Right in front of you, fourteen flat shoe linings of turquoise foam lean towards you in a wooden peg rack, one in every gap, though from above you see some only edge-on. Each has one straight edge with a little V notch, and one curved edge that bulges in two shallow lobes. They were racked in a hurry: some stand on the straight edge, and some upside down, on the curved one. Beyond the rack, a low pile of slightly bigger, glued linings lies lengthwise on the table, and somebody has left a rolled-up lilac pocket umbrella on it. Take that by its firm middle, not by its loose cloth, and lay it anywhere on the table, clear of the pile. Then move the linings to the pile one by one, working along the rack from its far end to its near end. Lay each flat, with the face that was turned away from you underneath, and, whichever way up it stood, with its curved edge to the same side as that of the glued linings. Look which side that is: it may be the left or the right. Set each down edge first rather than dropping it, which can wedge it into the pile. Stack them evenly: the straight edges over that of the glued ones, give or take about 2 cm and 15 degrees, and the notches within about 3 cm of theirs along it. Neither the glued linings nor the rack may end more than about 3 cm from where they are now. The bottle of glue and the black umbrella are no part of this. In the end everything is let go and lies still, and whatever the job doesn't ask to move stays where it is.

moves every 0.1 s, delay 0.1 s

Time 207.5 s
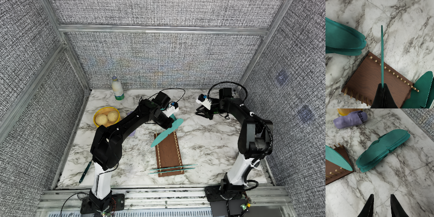C553 R556689391428563530538500592025 L515690371553584512571465439002

R493502484500497498500 L493492570485456474500
R487503468500494496500 L494490571488456472500
R480504446499490492500 L494488572492456470500
R474498433501487490500 L494487573495455468500
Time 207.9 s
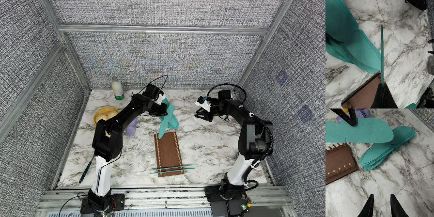C553 R553693384428565525535502594025 L510690392562573528578442479002

R472496426502485488500 L493488571499456468500
R473499423502485487500 L492491568500457469500
R475505422500485486500 L494508555502465476500
R477508423499486486500 L494522542503473482500
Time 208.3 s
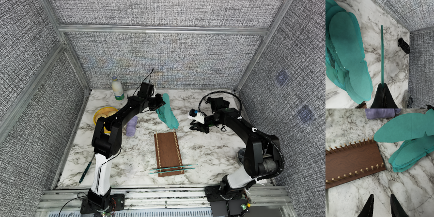C553 R541691360432572513517497599025 L508688411564556552562422509002

R479509424499487486500 L495534526502483489500
R480509425498488485500 L496538518503489494500
R480509426498489485500 L496531513504493496499
R480510427498491485500 L496524510504494497500
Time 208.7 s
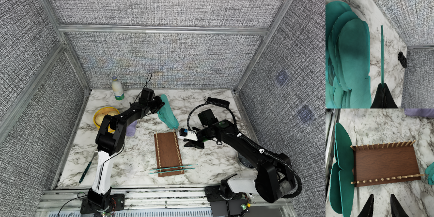C553 R531692334440580500495497600025 L508701415563553557555418516002

R473516442498495487500 L496517508504495498500
R465520458499499489500 L496513508504495498500
R465521483500505493500 L495511507503496499500
R467519500501508496500 L495510505502496499500
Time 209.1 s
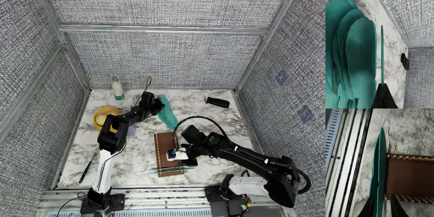C553 R520697313451586489480501598025 L508705416563550559553416515002

R479510510503509499500 L495508504502496500500
R487502512504508501500 L495507504502496500500
R492496510504505503500 L495506504501496500500
R494495507503503503500 L495507503501496500499
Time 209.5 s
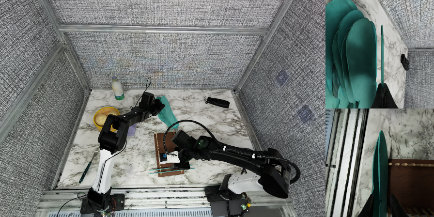C553 R516701315452588492487502599025 L508705416563549560553416514002

R496495506503502502500 L495508503500496500500
R497496505503502502500 L495507502500497500500
R497496505503502502500 L497504502
R497496503 L498501502
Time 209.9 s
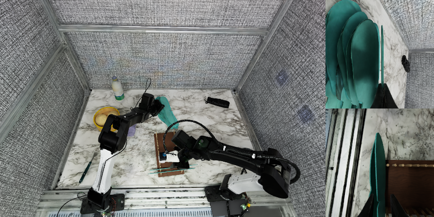C553 R515700316451587494488500599025 L507708416561550561552416516002

R499497501 L499498501
R500497500
R500498500
hold
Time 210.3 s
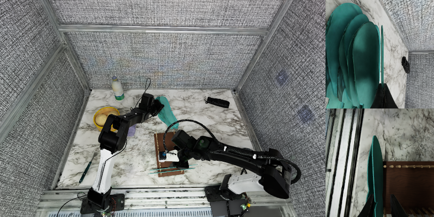C553 R514699317450586496489498599025 L507707417561549562552416515002

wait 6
R501504498
R501506496
R501507495
R501505497
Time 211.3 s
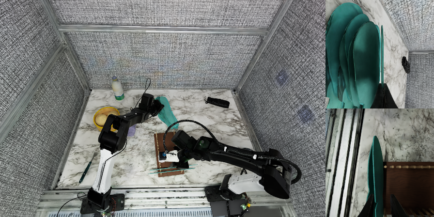C553 R515700316450587495488499599025 L507707417561549562552416515002

R500502499
hold
hold
hold
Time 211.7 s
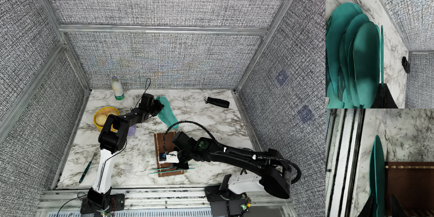C553 R514701316450587495489499599025 L507707417561549562552416515002

R501502500
hold
hold
hold
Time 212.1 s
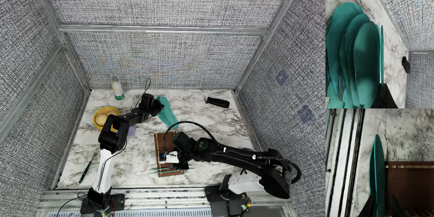C553 R515701315450587495489499599025 L507708417561549562552416516002

hold
R500504500 L500494501501500500525
R500507500 L500489501502500500525
R500516501 L493482499503499500517
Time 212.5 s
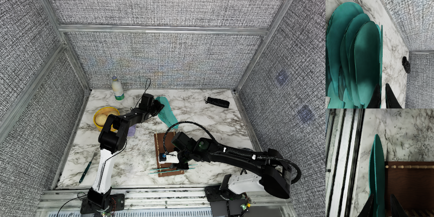C553 R515702315450587496489499599025 L507708417561550562552416516025

R499522503 L486475497503498499500
R498522504 L472467493504496499500
R497519505 L462458493505494499500
R496511505500499500474 L460459483513505507500
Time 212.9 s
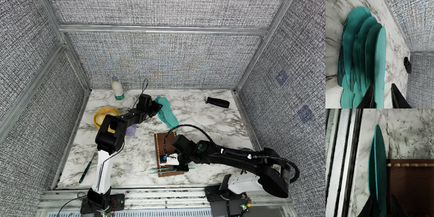C553 R515708315451587495489499599025 L499706414558551563552417520025

R496506504500499501474 L463464473520517516500
R498503503500499500490 L465473461527530526500
R499502503 L467477454531538532500
R500491503 L467478450533543536500
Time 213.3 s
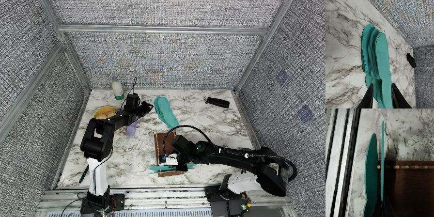C553 R514708316450586496489498599002 L483699404558552563569428496025

R500480503 L466479448534546538500
R500462504 L467480447534547538500
R499449504 L467484444533548538500
R501446507 L472489447529544535500
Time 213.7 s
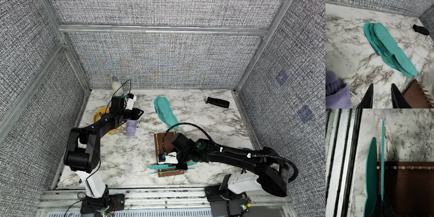C553 R513700317449586496489497599002 L469693390561557556579465450025

R504451508 L476493451525541531500
R508472505497499496499 L489496465517530520500
R508489499496498496499 L499499477510521511500
R508502495495498496499 L506499485505513504500
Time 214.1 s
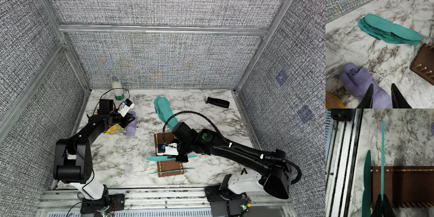C553 R512687320448585499490495599002 L461691381560563550566497425025

R505503495496498497499 L508497490502509501500
R503501497497498498499 L508495493501506499500
R501501498497498499499 L507493494501505498500
L506492496502504498500
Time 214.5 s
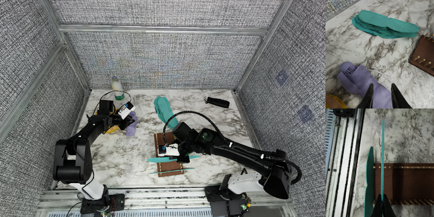C553 R514688319450587496489498599002 L462693379561564547562498421025

L505493498502502498500
R498497501 L503494500
R498497501 L501498501
R499498501 L500500501
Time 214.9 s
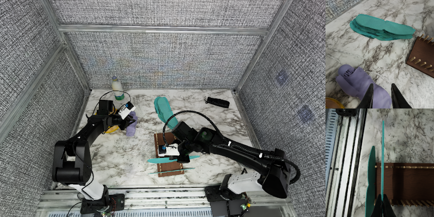C553 R514688319450587494488499599002 L463691378563562546560499420025

hold
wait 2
R500500517497506500499
R499500534495511500499
R499500556491517500499
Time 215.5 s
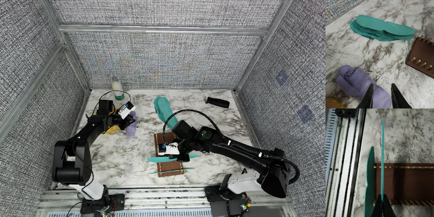C553 R514687324450587495493501600002 L463690378563562547560499420025

R498501566488520500499
R498500571484522502499
R498500570482524503499
R498500568479525505499
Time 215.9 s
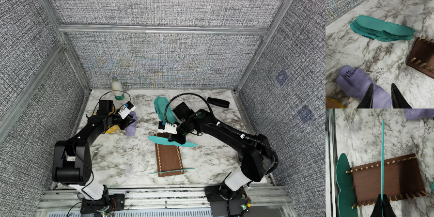C553 R513688350448586497517513598002 L463690378563562547560499420025

R497500567478526506499
R497501567476527508499 L510502486498503503500
R497501566475528510499 L521503471497506506500
R497501566474529513499 L534504452496511510500
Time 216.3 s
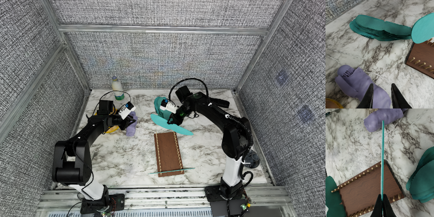C553 R513688376441581498542533585002 L465691375564563545559498419025

R496501566474531515499 L541505439496513513500
R496500567473532518499 L542507434495514515500
R495500568473533521499 L541511432494513517500
R494500567475532523499 L539513433493512518500
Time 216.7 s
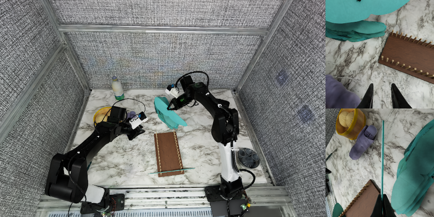C553 R513688401429570503558557559002 L482690355564570532542502409025

R493500567478532524499 L537515432493511518500
R492514544484522518499 L535515433493510518500
R491528524491513512499 L533515434493509519500
R491535509496505507499 L533514436494508519500
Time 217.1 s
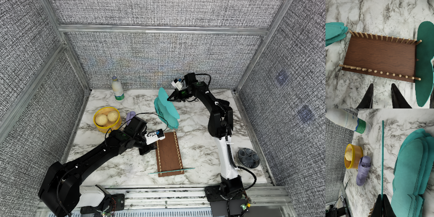C553 R513692417419558512559575531002 L499693331558580515523502403025

R492538504498502504499 L534511439495508519500
R493528504 L542511457497505515500
R494522504 L549517473498502513500
R494517502 L543520492499497510500
